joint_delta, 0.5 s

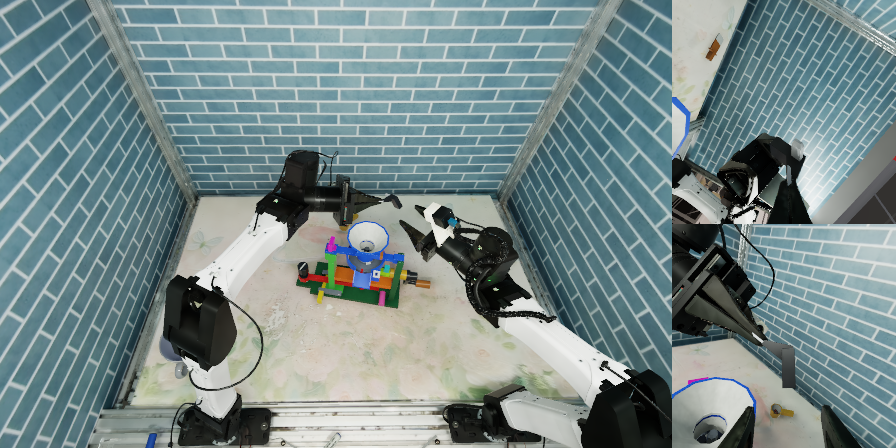R joints 19 68 44 27 -22 -17, 355 -115 343, 75 66 5, 62 -72 30, 46. L joints -26 104 97 -12 54 -105, 387 -36 363, 15 -97 -19, 52 -9 85, 2. Camera -126 62 903, 64 -1 -77, -1 -100 1

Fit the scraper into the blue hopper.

R521576547540518497501 L500500500500500500498
